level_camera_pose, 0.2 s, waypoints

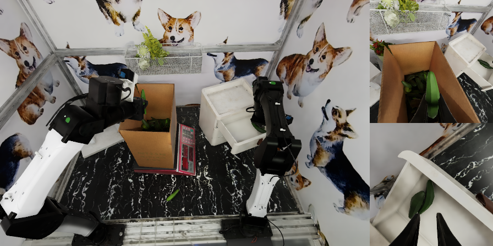R 360 618 523, 36 93 11, -47 28 -84, 27. L -150 412 444, 34 48 81, 94 -15 -31, 15. Camera 854, 0 76 65, 100 1 0
R590654381536593511453528416027 L463603361534548581594485469015

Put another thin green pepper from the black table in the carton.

R590654381536593511453528416026 L463603361534548581594485469011
